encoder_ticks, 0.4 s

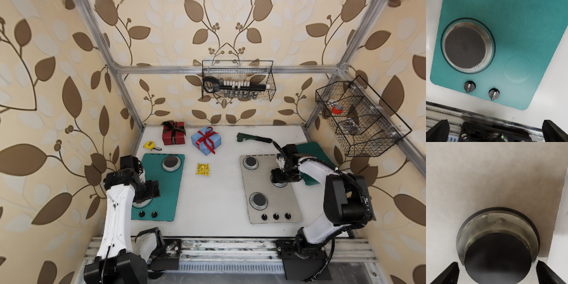R joints 3 95 56 -43 1 0, 306 -285 49, 15 1 -99, 6 -100 0, 80. L joints 15 59 56 -76 0 -1, 172 351 169, 18 5 -98, 28 -96 0, 93. Camera -117 54 888, 63 1 -78, 1 -100 -1
2086,3125,2686,1564,2054,2049,80,2220,2715,2688,1180,2051,2037,93

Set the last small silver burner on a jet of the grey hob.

2087,2975,2812,1318,2055,2050,80,2220,2715,2688,1180,2051,2037,93
